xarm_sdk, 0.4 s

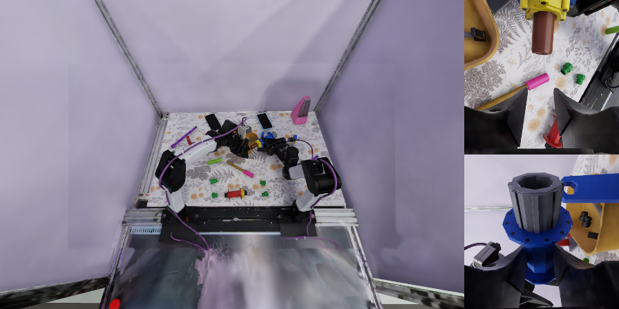R 382 -149 167, 88 48 -2, -2 -1 -100, 34. L 301 -41 153, 12 -73 -67, -71 -53 45, 39. Camera -174 11 958, 51 2 -86, 1 -100 -2
right.set_servo_cartesian([381.7, -149.2, 166.8, -91.2, 0.0, -61.5])
right.set_gripper_position(328)
left.set_servo_cartesian([301.3, -41.2, 152.9, 145.9, -35.9, -31.5])
left.set_gripper_position(381)

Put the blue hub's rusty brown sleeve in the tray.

right.set_servo_cartesian([373.8, -149.5, 160.8, -91.4, -0.2, -60.8])
right.set_gripper_position(0)
left.set_servo_cartesian([320.5, -67.5, 162.5, 144.7, -39.5, -33.0])
left.set_gripper_position(378)
